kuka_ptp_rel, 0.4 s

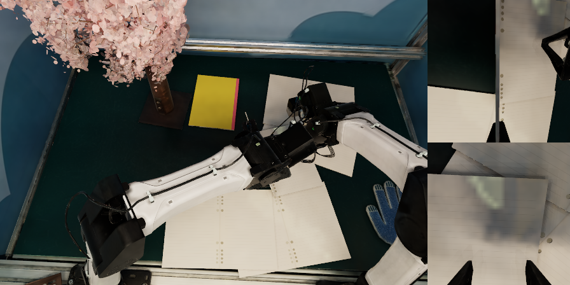R joints 18 109 78 -44 0 0, 390 -175 53, 25 8 -96, 32 -95 0, 52. L joints -57 114 99 -55 -8 -74, 269 -66 131, 32 -20 -92, 26 -92 29, 2. Camera 5 54 781, 46 2 -89, 5 -100 1

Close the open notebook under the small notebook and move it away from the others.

R: PTP_REL {A1 5.34, A2 -3.22, A3 -4.20, A4 3.78, A5 0.06, A6 0.29}
R: GRIP(52.1)
L: PTP_REL {A1 -0.22, A2 -9.54, A3 -10.15, A4 0.96, A5 0.55, A6 0.36}
L: GRIP(0.0)
